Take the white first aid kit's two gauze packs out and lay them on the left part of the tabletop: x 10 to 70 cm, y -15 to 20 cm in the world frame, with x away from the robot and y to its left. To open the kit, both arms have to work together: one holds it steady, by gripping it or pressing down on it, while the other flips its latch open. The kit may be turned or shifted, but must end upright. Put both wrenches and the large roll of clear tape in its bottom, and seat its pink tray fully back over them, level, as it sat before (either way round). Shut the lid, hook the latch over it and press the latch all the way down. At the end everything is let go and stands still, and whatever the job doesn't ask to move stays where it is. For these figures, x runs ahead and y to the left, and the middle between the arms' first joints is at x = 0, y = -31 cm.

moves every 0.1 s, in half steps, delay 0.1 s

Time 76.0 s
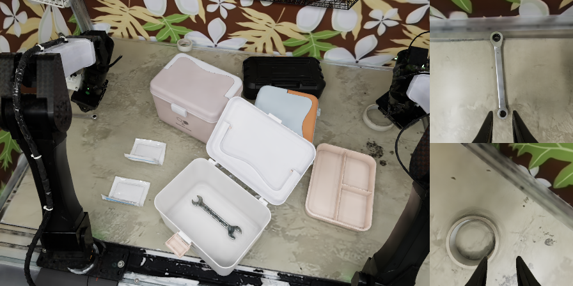C558 R624675377542588521549498413037 L403679390452587505515502599024

L480490499502492510500
L482490499500492510500
L483492497499494508500
L487494496499496504500
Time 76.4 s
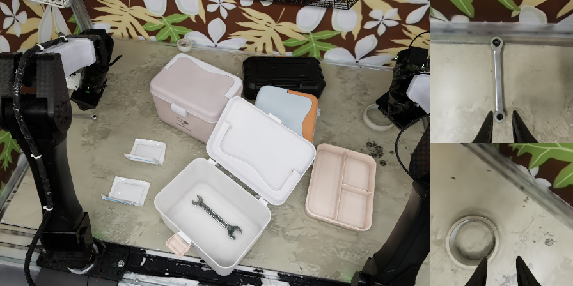C558 R624675377542588521549498413037 L402678392449586506512500599024

L492500491
L497502492
L501502494
L501502496
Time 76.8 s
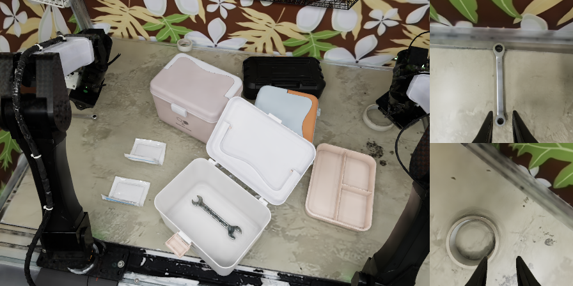C558 R624675377542588521549498413037 L400678391448585505510501599024

hold
hold
R503510506 L496508499498500500510
R506524511 L488516498498500500510
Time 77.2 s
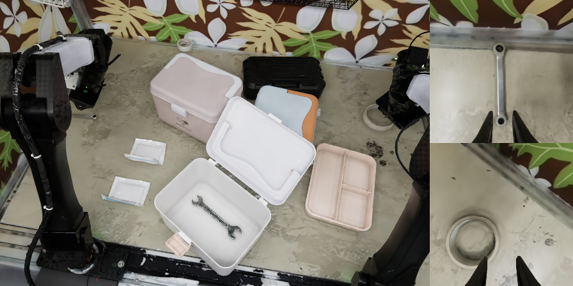C558 R624675377542588521549498413037 L400678391448585504510501599028

R511546518 L473528498498500500506
R514566524 L461542498
R515564520 L464554502
R517552515 L473560507
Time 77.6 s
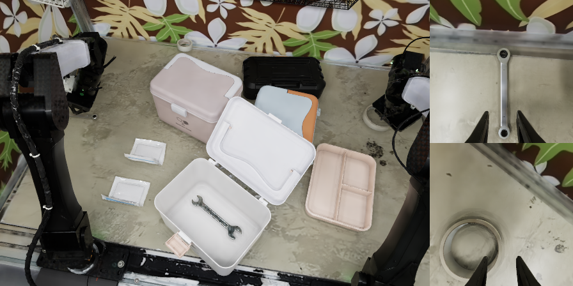C558 R625684379541589520549496413037 L395682389448585502507503600033

R514528512 L486550512
R512516508 L494538513504504499500
R505512505 L496522513504504499500
R502514500 L498514511
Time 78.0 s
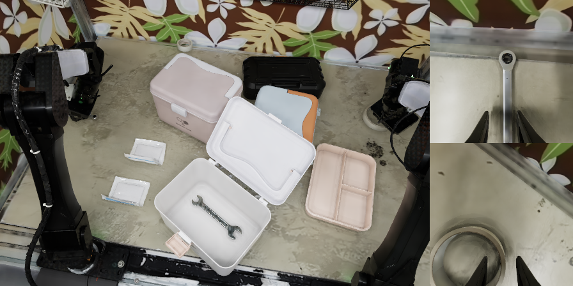C558 R626686381542588522548498412037 L393689390448585502508503600033

R501514496 L497512507
R501514496 L498512502
R501516494 L500512502
R501516494 L500510500
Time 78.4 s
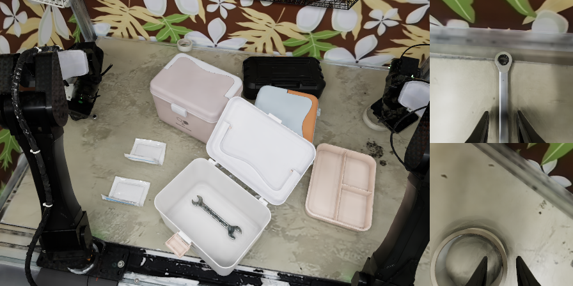C558 R627686382542588522548499412037 L393689390448585503508502600033

R501514494 L500510500
R499512494 L500510500
R499510494 L500508500
R497508494 L500506502
